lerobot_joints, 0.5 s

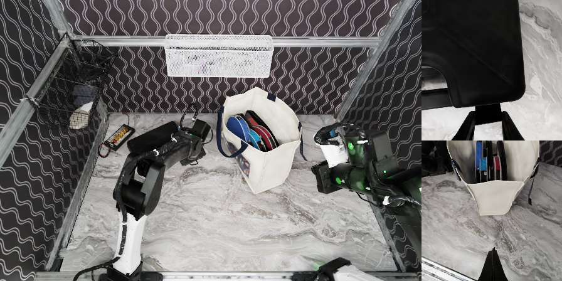R joints 22 61 89 -77 1 1, 225 -222 332, 61 22 -76, 34 -94 0, 0. L joints -26 122 92 -39 -17 -50, 461 143 53, 43 13 -89, 45 -89 9, 32. Camera -119 61 888, 62 -1 -78, 0 -100 1
{"right_j1.pos": 21.6, "right_j2.pos": 60.6, "right_j3.pos": 88.8, "right_j4.pos": -77.2, "right_j5.pos": 1.3, "right_j6.pos": 1.2, "right_grip.pos": 0, "left_j1.pos": -25.8, "left_j2.pos": 122.2, "left_j3.pos": 91.8, "left_j4.pos": -38.9, "left_j5.pos": -17.5, "left_j6.pos": -50.5, "left_grip.pos": 34}

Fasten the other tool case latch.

{"right_j1.pos": 21.6, "right_j2.pos": 60.6, "right_j3.pos": 88.8, "right_j4.pos": -77.2, "right_j5.pos": 1.3, "right_j6.pos": 1.2, "right_grip.pos": 1, "left_j1.pos": -22.2, "left_j2.pos": 127.3, "left_j3.pos": 103.3, "left_j4.pos": -50.1, "left_j5.pos": -8.7, "left_j6.pos": -49.5, "left_grip.pos": 50}
